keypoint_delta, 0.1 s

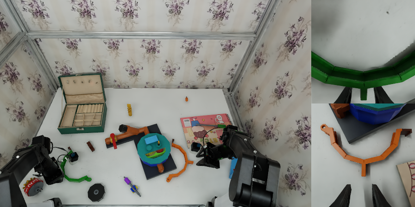R 213 809 347, -57 82 7, 14 1 99, 32. L -427 851 280, 0 100 0, 65 0 -76, 33. Camera 867, 1 76 65, 100 -2 0

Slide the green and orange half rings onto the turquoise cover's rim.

R500500500499500496501500504 L500500500482500521517500479
